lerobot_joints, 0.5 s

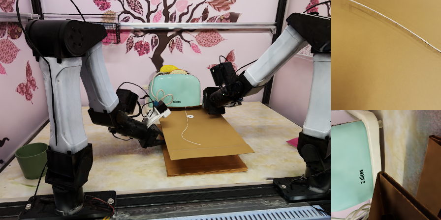R joints 30 94 43 18 13 105, 397 -117 107, 82 22 -52, -53 -2 -85, 2. L joints -27 93 23 30 43 29, 237 59 45, 19 -85 -48, -98 -22 0, 0. Camera -436 137 399, 93 -11 -34, -11 -99 0
{"right_j1.pos": 30.0, "right_j2.pos": 93.7, "right_j3.pos": 42.9, "right_j4.pos": 18.1, "right_j5.pos": 12.7, "right_j6.pos": 105.4, "right_grip.pos": 2, "left_j1.pos": -27.0, "left_j2.pos": 93.0, "left_j3.pos": 22.9, "left_j4.pos": 29.8, "left_j5.pos": 43.1, "left_j6.pos": 29.1, "left_grip.pos": 0}

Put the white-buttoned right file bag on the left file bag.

{"right_j1.pos": 29.0, "right_j2.pos": 93.0, "right_j3.pos": 43.7, "right_j4.pos": 17.4, "right_j5.pos": 13.5, "right_j6.pos": 105.0, "right_grip.pos": 0, "left_j1.pos": -26.5, "left_j2.pos": 92.7, "left_j3.pos": 22.7, "left_j4.pos": 27.8, "left_j5.pos": 43.5, "left_j6.pos": 29.5, "left_grip.pos": 0}
